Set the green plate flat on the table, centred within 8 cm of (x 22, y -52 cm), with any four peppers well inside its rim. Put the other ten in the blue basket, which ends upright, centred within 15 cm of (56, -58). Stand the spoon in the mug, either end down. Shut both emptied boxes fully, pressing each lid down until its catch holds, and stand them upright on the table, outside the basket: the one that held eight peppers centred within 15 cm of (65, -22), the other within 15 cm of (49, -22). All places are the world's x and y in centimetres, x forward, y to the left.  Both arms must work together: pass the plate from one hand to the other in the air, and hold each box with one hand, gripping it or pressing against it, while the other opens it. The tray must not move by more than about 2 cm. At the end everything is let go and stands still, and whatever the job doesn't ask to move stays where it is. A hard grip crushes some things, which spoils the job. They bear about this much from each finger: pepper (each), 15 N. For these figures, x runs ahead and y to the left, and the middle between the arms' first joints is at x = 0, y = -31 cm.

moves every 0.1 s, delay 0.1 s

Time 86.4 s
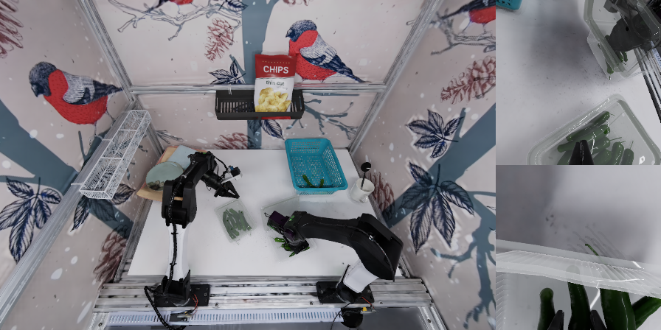C550 R551721322522597513550500413017 L489693363580552469491459409000

R499506500499500500495
R499505500499500500495
R499505499499500500509
R499505499
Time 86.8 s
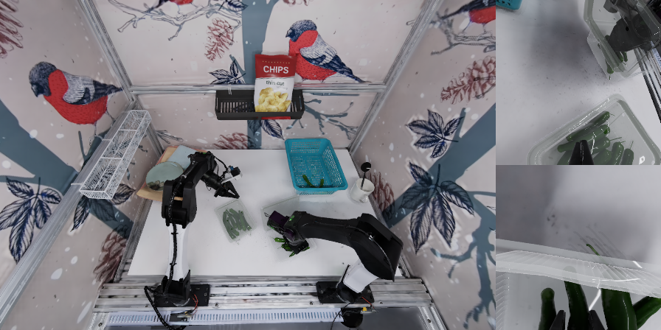C550 R551721322522597513550500413015 L489693363580552469491459409000

R499505499
R499505499
R499505499
R499505499
R499505499
R499505499
R499505499
R499505499
R499505499
R499492499
R499479499
R499463499
R499449499
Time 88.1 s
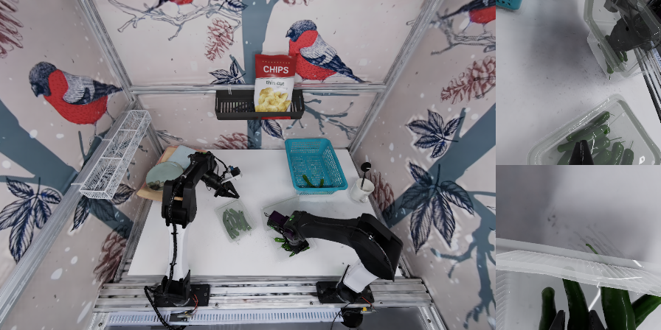C550 R551720322522597513550500413016 L489693363580552469491459409000

R500438498
R505435494
R508453491497500497500
R511472489496500496500
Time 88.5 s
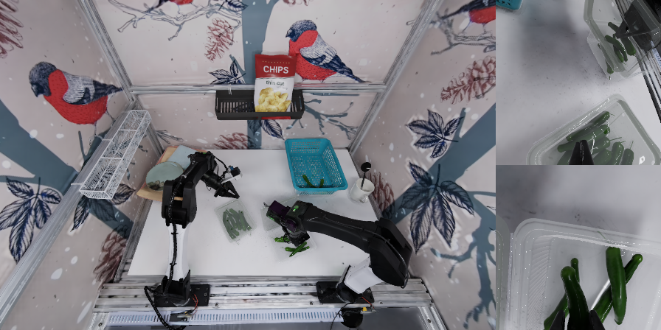C550 R548704325519597516550504413016 L489693363580552469491459409000

R511487488496500496500
R507490491497500497500
R504490494
R503490495
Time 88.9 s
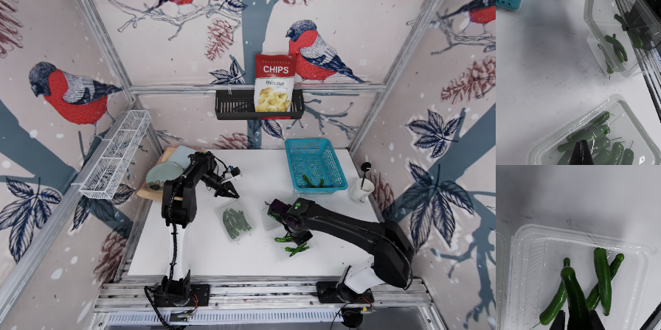C550 R550701323523597513550500413016 L489693363580552469491459409000

R501491497
R500493498
R500496499
R499498499
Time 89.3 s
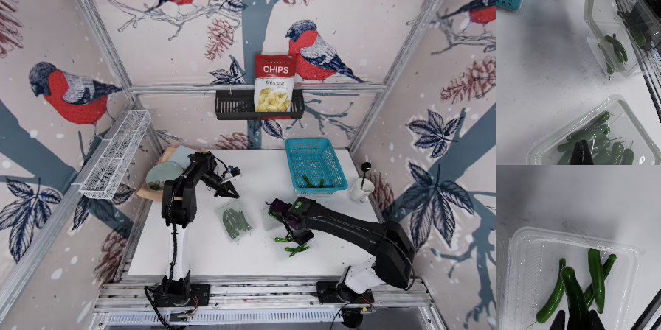C550 R551699322524596512550499413016 L489693363580552469491459409000

hold
hold
R498500500
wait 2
R510486515501500501500
R521472530
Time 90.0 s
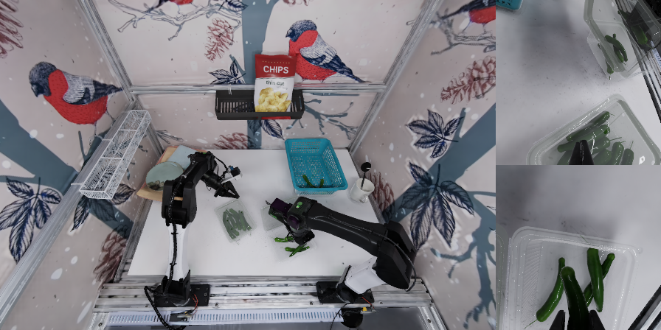C550 R551698322523597512550499413016 L489693363580552469491459409000

R531460542503500501500
R537457544502498499500
R539458540501495497500
R540460540500494495500
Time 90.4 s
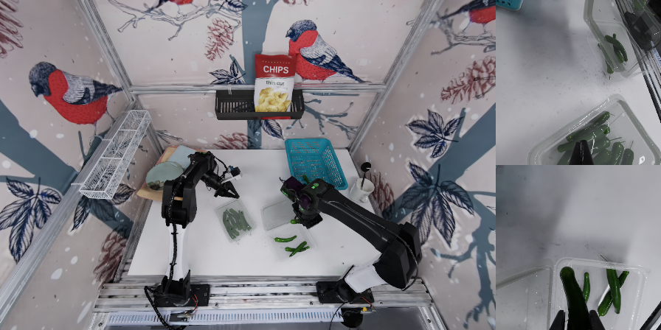C550 R559683338517597517544507411016 L489693363580552469491459409000

R536473539499492494500
R531487538497491493500
R527496537496490492500
R518500527496491493500
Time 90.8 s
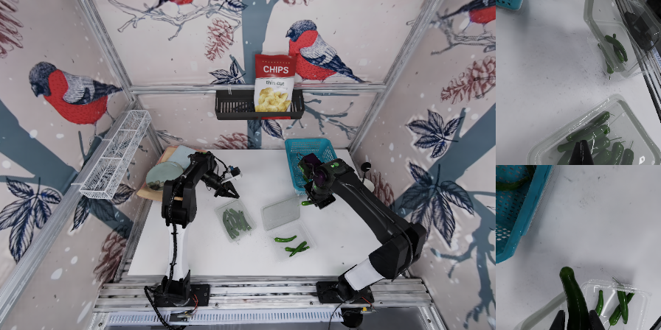C550 R568674349518597519547509412016 L489693363580552469491459409000

R515506530498490494500
R514511535498490494500
R516515545499490494500
R512513539500492495500
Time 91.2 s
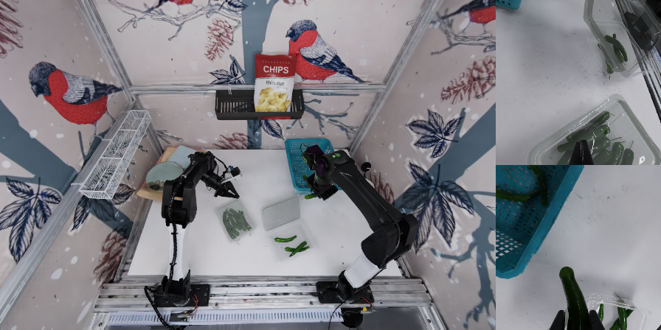C550 R572674357520596517553504415016 L489693363580552469491459409000

R511513540501491495500
R511512543502490495500
R514515551502489494500
R513515541501492494500
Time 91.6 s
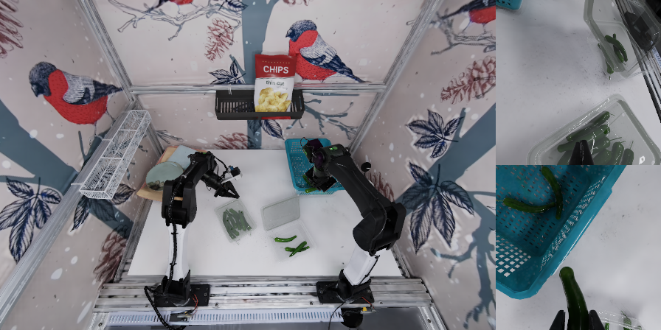C550 R574677367521596518560502420016 L489693363580552469491459409000

R513515541501491494500
R513514543502491495500
R516515550502490494500
R514515540501492495500
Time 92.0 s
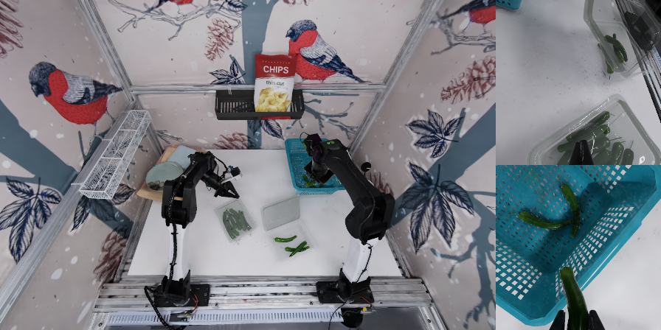C550 R576680378522595520566500425016 L489693363580552469491459409000

R514519540500492495500
R513520541500491495500
R515523548499491494500
R514522535499493495500
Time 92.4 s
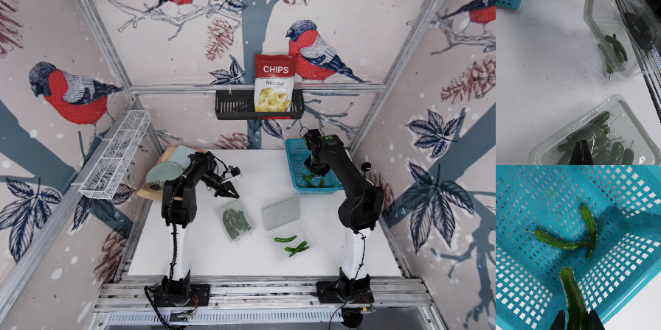C550 R578683390523595522571499430016 L489693363580552469491459409000

R511532522494494495500
R509540512490495495500
R507549514488496496500
R507557510488497496500
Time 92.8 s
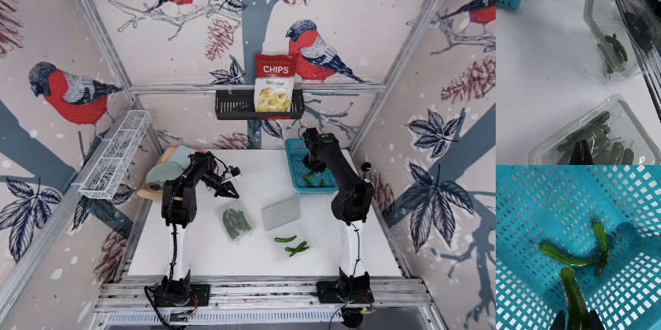C550 R579690397524595520575495434016 L489693363580552469491459409000

R508558504490499497500
R508548501493499498500
R507549503497500499500
R507554507
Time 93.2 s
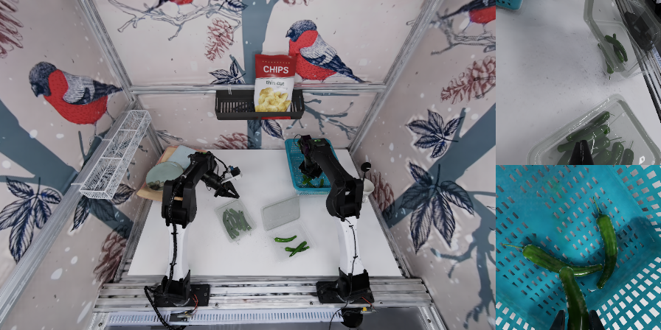C550 R579705397526596510576486436016 L489693363580552469491459409000

R507547508
R506531510502500500514
R506519512503500500511
R506517508501500499505
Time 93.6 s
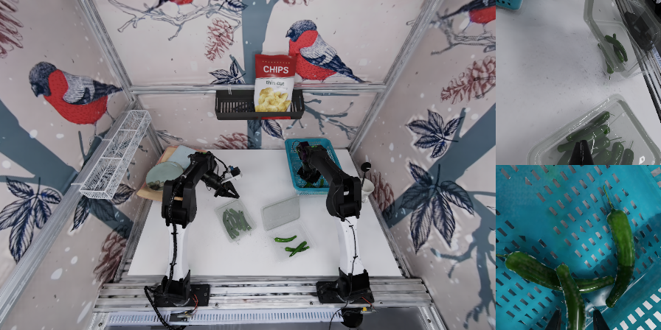C550 R579712398526596511576486436028 L489693363580552469491459409000

R507518504
R507495503500500499500
R507473502501500499500
R506450503506500500500
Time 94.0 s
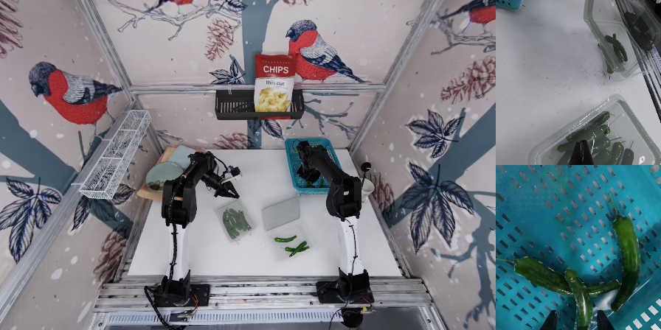C550 R579711399526596511576487436027 L489693363580552469491459409000

R506436502510499500500
R505436484509499500500
R504432472509499501500
R502449461505499501500
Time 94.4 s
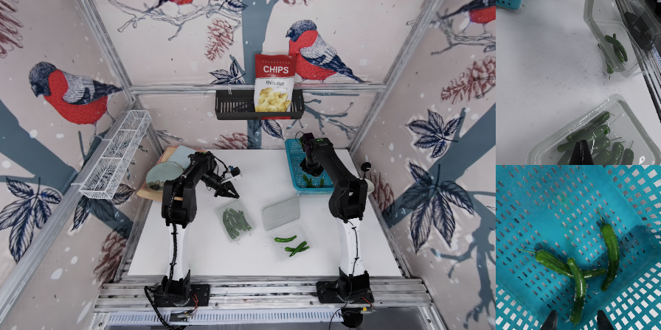C550 R579696398525595519576493435027 L489693363580552469491459409000

R500472457
R497493455497499500500
R495502471
R493499474499500501500
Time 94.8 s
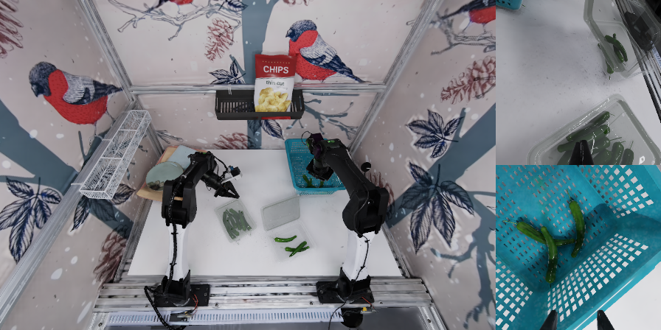C550 R580686383524595518577492436027 L489693363580552469491459409000

R493497470500500502500
R492496460499500502500
R492493473
R490493474
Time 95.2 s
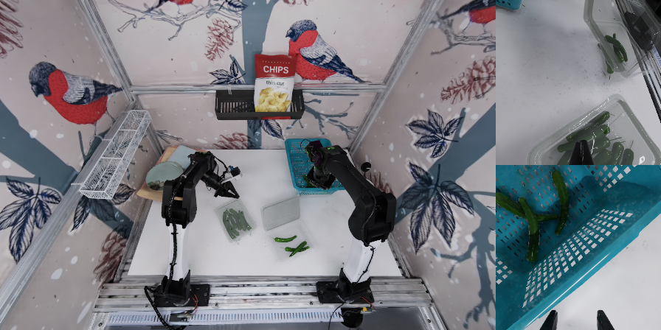C550 R579686371524596514577490437027 L489693363580552469491459409000

R488497469501500502500
R485500460
R488497472
R487497474502501502500
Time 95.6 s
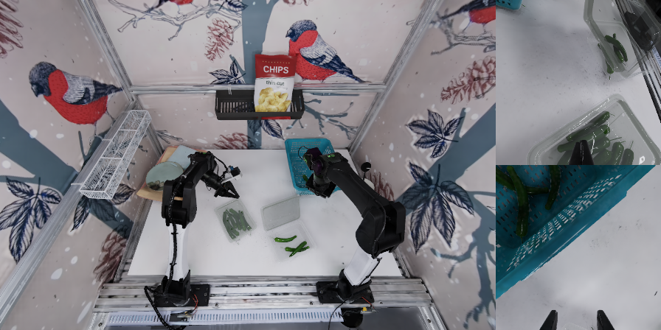C550 R576686361523596514578490438027 L489693363580552469491459409000

R484499471502502502500
R480501462
R485499472502501502500
R486498472502502502500
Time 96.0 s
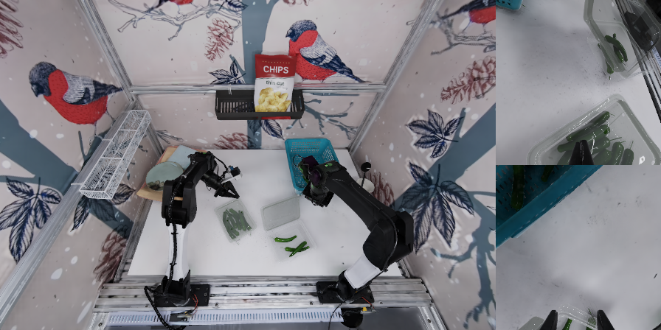C550 R570685352522596515579491439027 L489693363580552469491459409000

R485500469501503502500
R481501460
R486500470
R486500471501503502500
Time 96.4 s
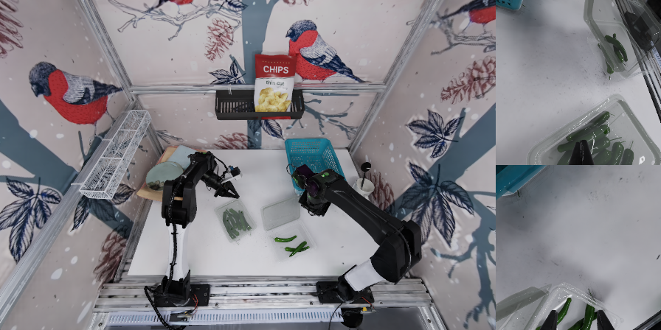C550 R564685341520597517580494440027 L489693363580552469491459409000

R483502469501503501500
R477502462
R484501472
R485501475501504501500
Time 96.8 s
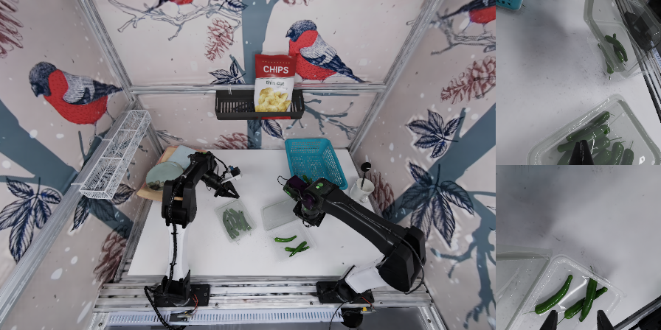C550 R557685333518597518581496441027 L489693363580552469491459409000

R482502474501505501500
R474502468501503501500
R483501476500503500500
R484502477500505500500
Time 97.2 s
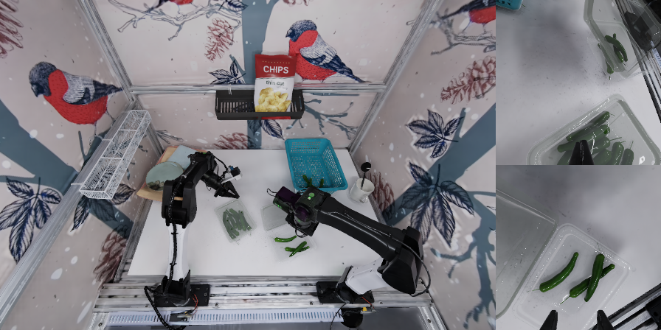C550 R549685325517597519581498441027 L489693363580552469491459409000

R481502476500505500500
R474502473500503500500
R478502479500503500500
R485507486500504500500
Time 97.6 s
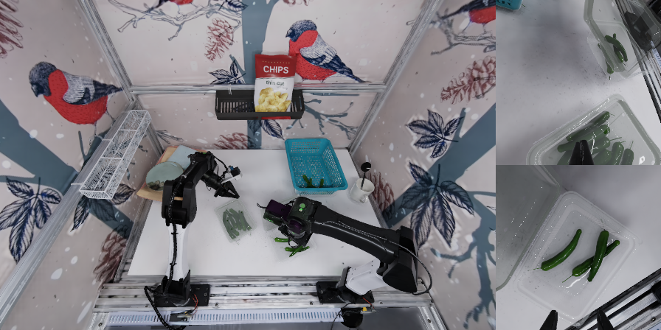C550 R542685317516597520581499441027 L489693363580552469491459409000

R491512490500504499500
R492515491500503499500
R493517492
R494516493
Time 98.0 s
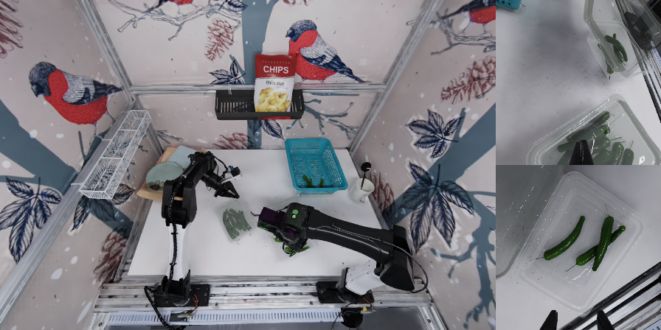C550 R538687314516597520579500439027 L489693363580552469491459409000

R494515495
R495514495
R496514495
R496514494
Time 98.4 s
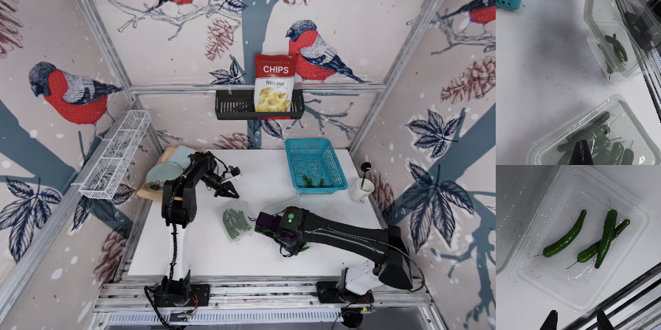C550 R537690312516597520579500438027 L489693363580552469491459409000

R496513495
R498511496
R499508498
R501507498
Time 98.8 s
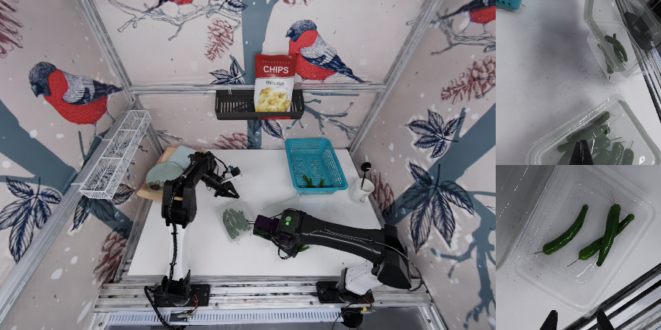C550 R535691312515597520579501438027 L489693363580552469491459409000

R501507498
R501507498
R501506498
R501504498
hold
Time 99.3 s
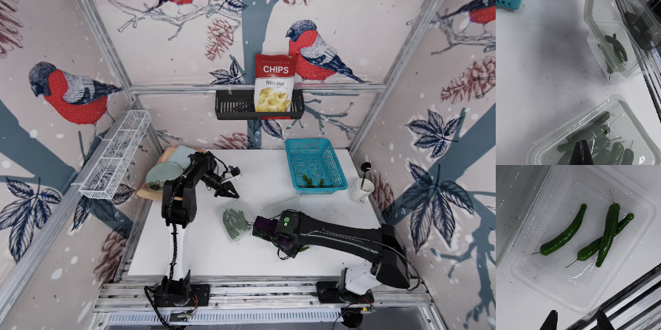C550 R536693311517597520579499438027 L489693363580552469491459409000

hold
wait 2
R512507505498503499500
R524515509496505498500
R527516511495506498500
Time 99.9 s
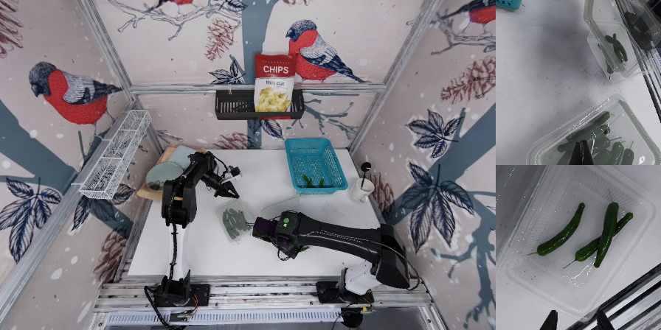C550 R537695311519597518578497437027 L489693363580552469491459409000

R529515514495506500500
R527513515496505501500
R525512514496504501500
R524513514496504501500
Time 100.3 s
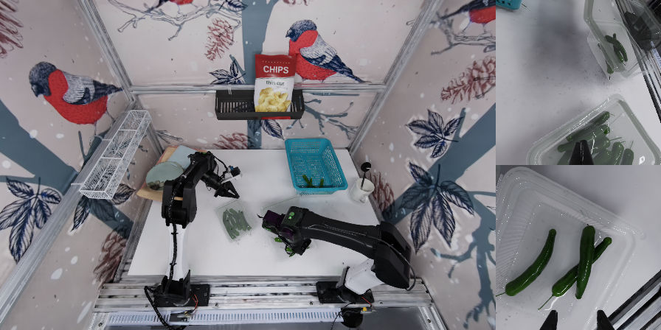C550 R548702315525596510571489430027 L489693363580552469491459409000

R521513513496503501500
R521514512497503501500
R515510510498501501500
R509511507
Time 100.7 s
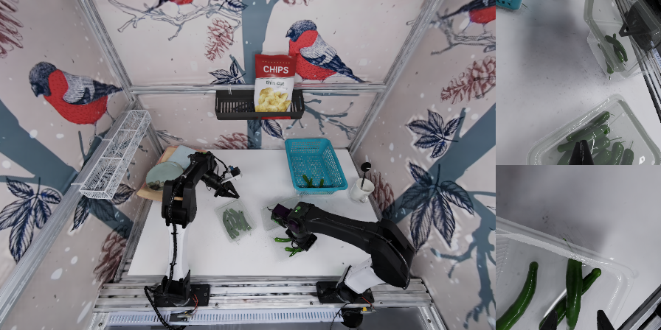C550 R557708318527596503566484426027 L489693363580552469491459409000

R505511505
R504512503500499501500
R503510504
R502509505
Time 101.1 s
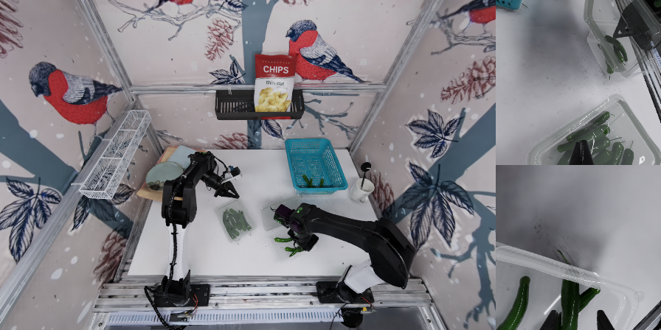C550 R558711319526596503566484427027 L489693363580552469491459409000

R502509504499500501500
R503509504
R503509503
R503506503
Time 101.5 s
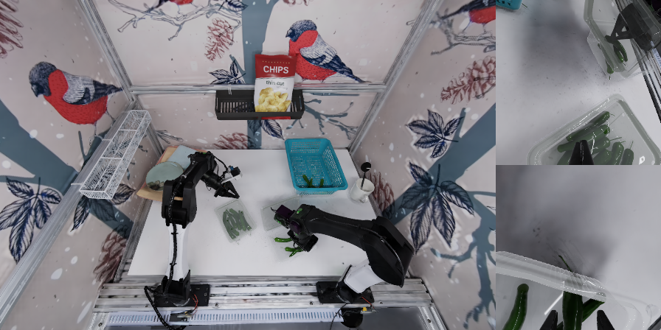C550 R558714319526597502566484427027 L489693363580552469491459409000

R502503503
R502501503
R502500502
R502500502
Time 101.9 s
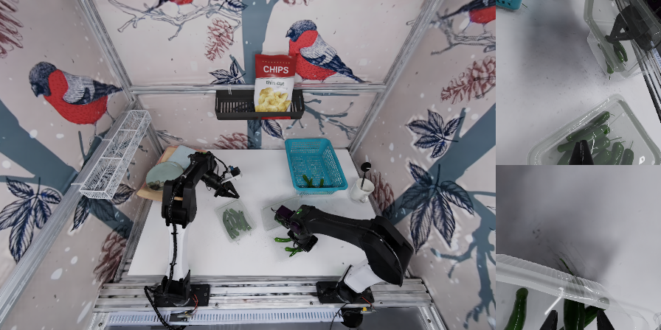C550 R558715319525597503566484427027 L489693363580552469491459409000

R503500502
R502500501
hold
hold
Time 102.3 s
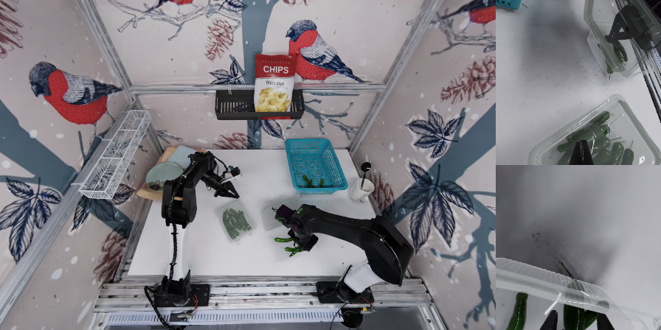C550 R559715320525597502566484427027 L489693363580552469491459409000

R501506500
R501512499
R502517499
R500518500
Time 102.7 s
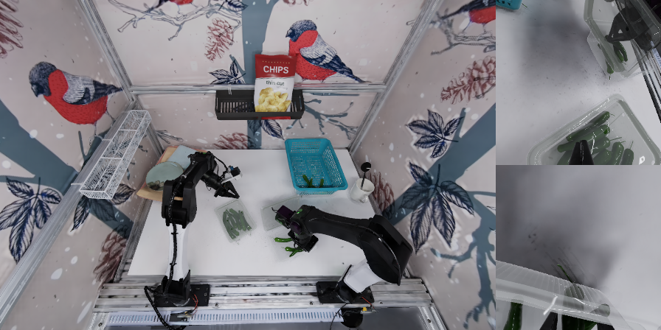C550 R559717319526596501567483427027 L489693363580552469491459409000

R498511501501501501495
R497506502502501501495
R498502502502501501495
R499502501501501501495
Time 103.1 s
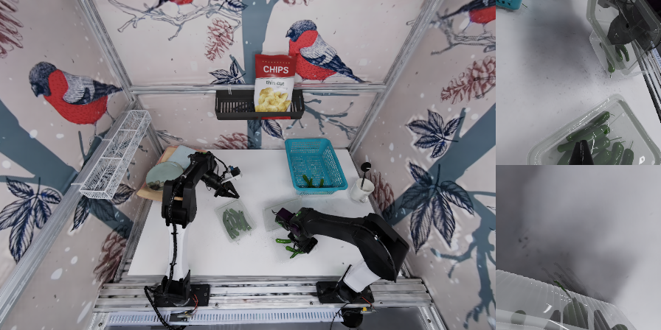C550 R560721319526596501567483427022 L489693363580552469491459409000

R499501501501501500495
R500501500501501500495
R500501500500501500495
R501501499500501500495
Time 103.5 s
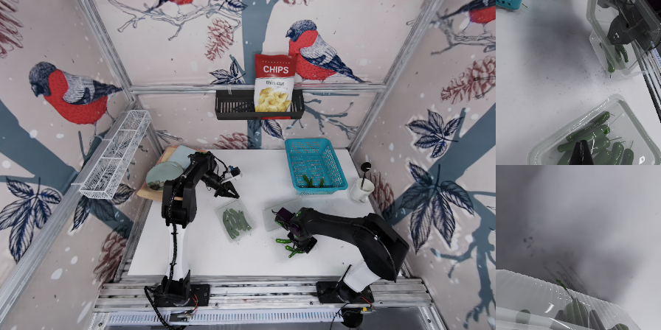C550 R559721319525597502567484427015 L489693363580552469491459409000

hold
R501500498
R502500498
R502500498
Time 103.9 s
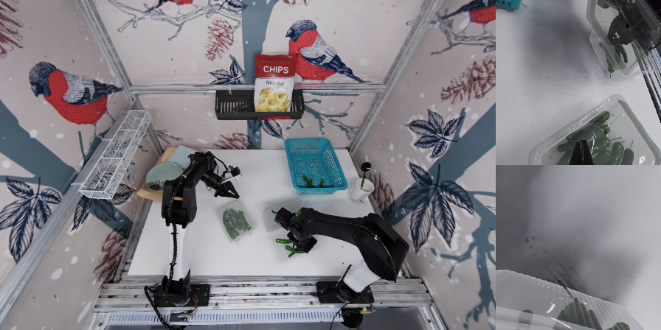C550 R559721320525597503566485427012 L489693363580552469491459409000

R502500498
R502500498
R502500498
R501500498
R501500498
R501500498
R501500498
R501500499
R501500499
R501500499
R501488499
R500475500
R498461502
R492449509503499502500
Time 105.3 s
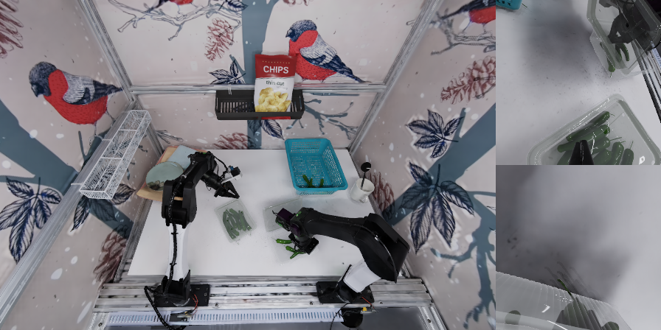C550 R561718317529596498565479427012 L489693363580552469491459409000

R490440511504499503500
R494437507503499502500
R497454504
R499471502
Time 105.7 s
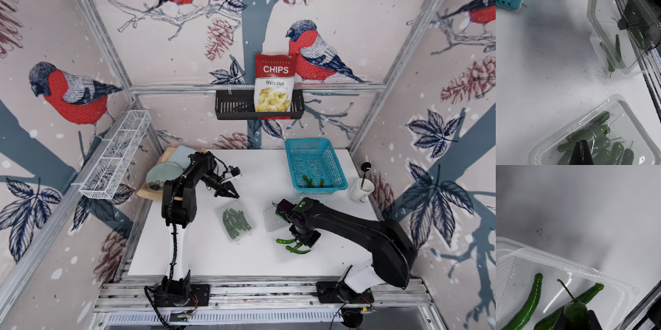C550 R559704320527596500566482427012 L489693363580552469491459409000

R500485501
R497488505503500502500
R494489507504500503500
R493490508505500504500
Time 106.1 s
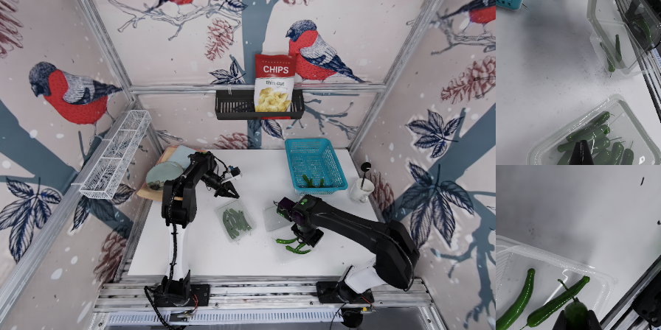C550 R560701318529596498565479427012 L489693363580552469491459409000

R494493507504499503500
R497497505503500502500
R498499503
R499500503
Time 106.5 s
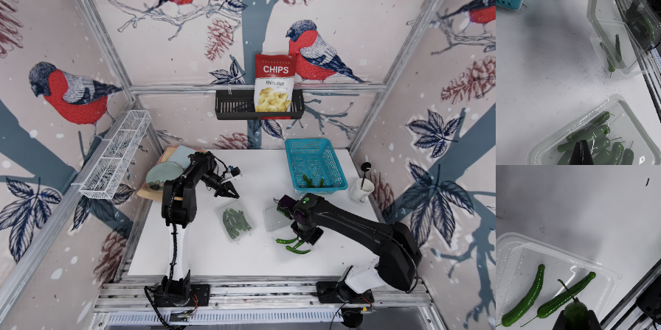C550 R559698320526597501566483427012 L489693363580552469491459409000

R499500503
R499500503
R499500502
R499500502
R499500502
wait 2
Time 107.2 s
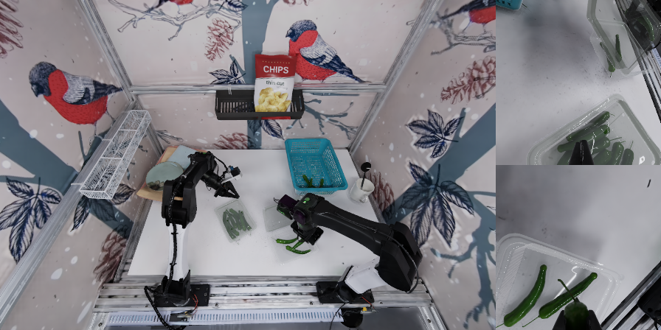C550 R559698320526597502566484426012 L489693363580552469491459409000

hold
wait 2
R510483512502499501500
R520467525504498503500
R530452535506497503500
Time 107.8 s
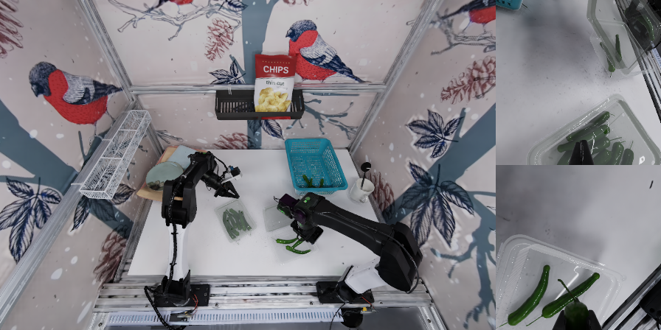C550 R559696322524597504565487426012 L489693363580552469491459409000

R536447534505495502500
R537451532503492500500
R536456532502491500500
R529470533500490500500
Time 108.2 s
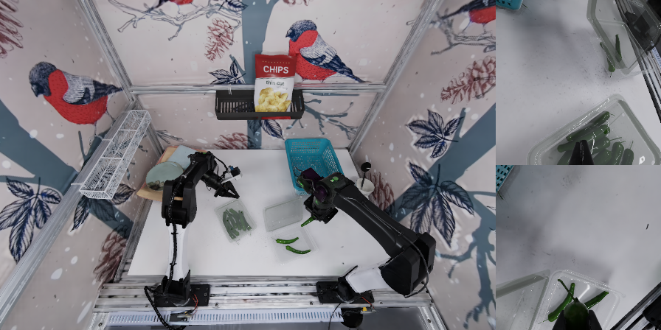C550 R569678337517597515564501423012 L489693363580552469491459409000

R522485534499490500500
R516497536497490500500
R508503525496491501500
R505503530498492503500
